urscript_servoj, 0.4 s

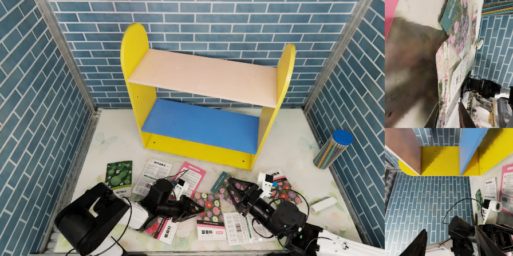R joints 59 40 10 29 15 90, 190 -72 218, 71 70 -1, 0 -2 -100, 58. L joints -38 91 15 40 41 -66, 171 26 48, 6 -90 -43, 5 -42 90, 22. Camera -123 61 882, 64 -1 -77, -1 -100 1
servoj([1.0264, 0.6945, 0.1789, 0.4978, 0.2612, 1.5662]) # right
rq_move(97) # right
servoj([-0.6587, 1.5841, 0.2689, 0.6984, 0.7236, -1.1579]) # left
rq_move(195) # left

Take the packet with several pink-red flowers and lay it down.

servoj([1.0264, 0.6945, 0.1773, 0.4962, 0.2645, 1.5700]) # right
rq_move(96) # right
servoj([-0.6573, 1.4869, 0.2726, 0.5144, 0.7185, -1.0877]) # left
rq_move(120) # left
